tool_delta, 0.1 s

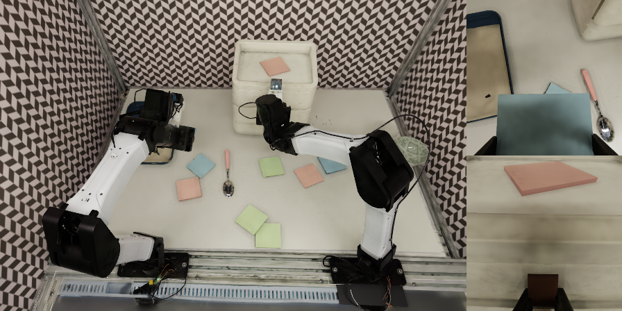R 114 674 668, 9 33 94, 100 -1 -9, 19. L -176 657 521, 13 81 57, 97 0 -23, 76. Camera 859, -2 82 57, 100 2 0

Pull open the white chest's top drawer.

R499500496500500501481 L500500500500500500459
